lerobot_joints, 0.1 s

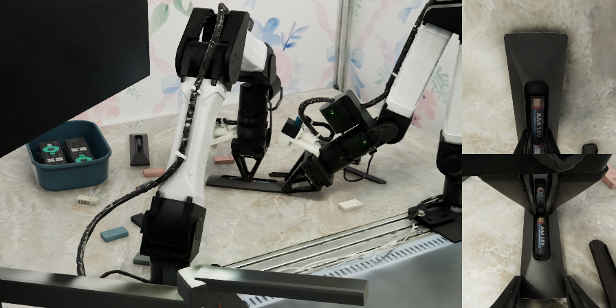R joints 44 88 16 34 -5 -3, 228 -64 17, 49 61 -62, 77 -64 -1, 43. L joints -47 124 96 -62 -3 -98, 283 4 28, 3 3 -100, 77 -64 0, 10. Camera -829 658 639, 80 -44 -40, -48 -88 1
{"right_j1.pos": 44.2, "right_j2.pos": 87.7, "right_j3.pos": 16.0, "right_j4.pos": 33.6, "right_j5.pos": -5.4, "right_j6.pos": -3.1, "right_grip.pos": 48, "left_j1.pos": -47.3, "left_j2.pos": 124.3, "left_j3.pos": 96.5, "left_j4.pos": -62.0, "left_j5.pos": -2.8, "left_j6.pos": -98.3, "left_grip.pos": 11}

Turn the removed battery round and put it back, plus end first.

{"right_j1.pos": 44.2, "right_j2.pos": 87.7, "right_j3.pos": 16.0, "right_j4.pos": 33.6, "right_j5.pos": -5.3, "right_j6.pos": -3.1, "right_grip.pos": 36, "left_j1.pos": -47.0, "left_j2.pos": 124.3, "left_j3.pos": 96.7, "left_j4.pos": -62.7, "left_j5.pos": -4.0, "left_j6.pos": -98.1, "left_grip.pos": 27}
